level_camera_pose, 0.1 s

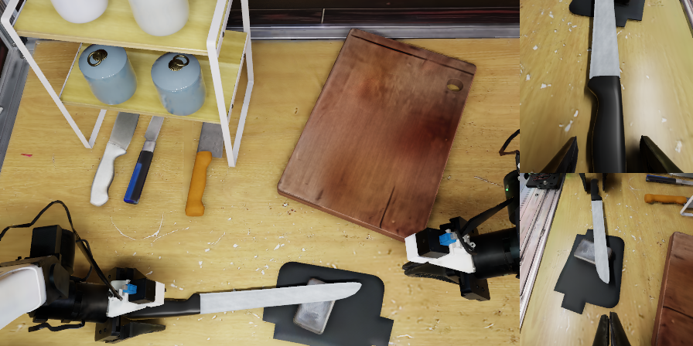R 191 727 203, -76 64 1, 2 0 100, 0. L -198 836 173, 77 64 4, 5 0 -100, 54. Camera 855, -3 90 44, 100 4 0
R548682301424564501502500600000 L450709293577564504505500400054

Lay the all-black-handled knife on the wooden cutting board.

L450710293576565504504500400054
